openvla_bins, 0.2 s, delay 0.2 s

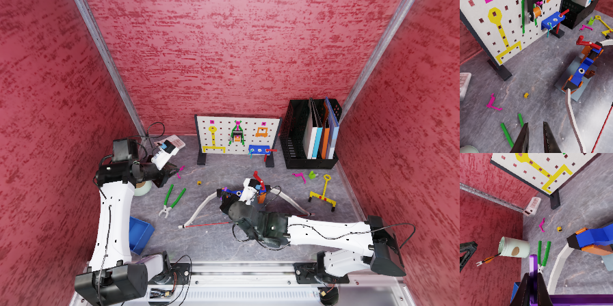R -17 154 702, -49 -37 79, 59 52 62, 7. L -203 59 703, 54 -1 84, 70 56 -44, 17. Camera 879, 2 -63 -77

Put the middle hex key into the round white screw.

131 123 133 130 125 142 0 128 128 128 128 128 128 42
